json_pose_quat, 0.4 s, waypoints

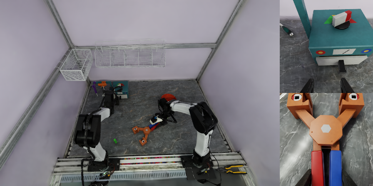R 244 -47 28, -35 61 -71, 87 49 0, 40. L 469 269 100, 83 -2 -55, -3 -100 0, 40. Camera -106 77 873, 63 -2 -78, -3 -100 0
{"right": {"position": [0.244, -0.047, 0.028], "rotation": [0.329, -0.466, -0.800, -0.189], "gripper": 0.040}, "left": {"position": [0.469, 0.269, 0.100], "rotation": [0.006, 0.881, -0.011, 0.473], "gripper": 0.040}}

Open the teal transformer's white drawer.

{"right": {"position": [0.244, -0.049, 0.026], "rotation": [0.318, -0.468, -0.804, -0.181], "gripper": 0.000}, "left": {"position": [0.468, 0.242, 0.081], "rotation": [-0.002, 0.904, -0.002, 0.428]}}
